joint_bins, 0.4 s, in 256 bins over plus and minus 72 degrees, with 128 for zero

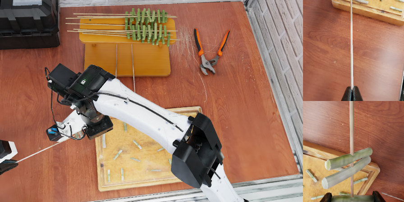R joints 55 129 120 -79 -1 -63, 257 64 110, 0 4 -100, 89 46 2, 46. L joints 35 61 34 -71 44 102, 158 268 104, 30 -63 -71, -90 -44 0, 1. Camera -4 -5 872, 40 -11 -91, -5 -99 10

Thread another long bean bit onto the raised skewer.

130 132 134 125 128 130 123 128 128 128 128 128 128 0
